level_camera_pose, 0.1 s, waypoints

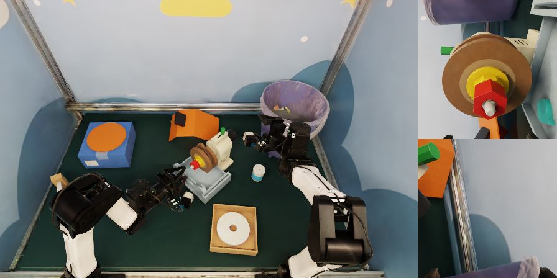R 191 637 600, -48 19 85, 16 -94 30, 74. L -82 767 476, 70 5 71, 4 99 -11, 53. Camera 882, 1 76 64, 100 -2 0
R548659400452519585516406530074 L480692369570505571504599489053

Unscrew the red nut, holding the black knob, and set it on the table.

R546665401444517581505403524074 L480692369570506571503599488054
